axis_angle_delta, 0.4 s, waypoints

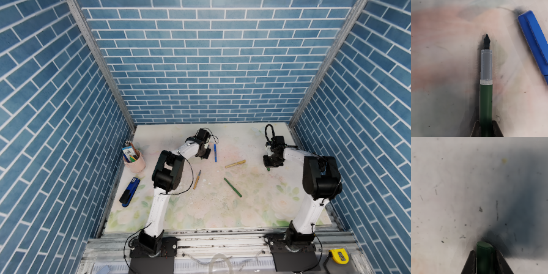R 406 -310 18, 28 2 -96, 3 -100 -1, 16. L 493 76 16, 37 -18 -91, -43 -90 0, 10. Camera -107 86 906, 64 -2 -77, -3 -100 0

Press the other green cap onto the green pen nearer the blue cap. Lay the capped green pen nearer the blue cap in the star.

right position: 1.8 7.5 6.9; rotation: 0.83 -0.21 -0.52 31.1; gripper: 0.0
left position: -3.8 -1.1 4.9; rotation: -0.81 0.41 -0.43 14.7; gripper: 0.0
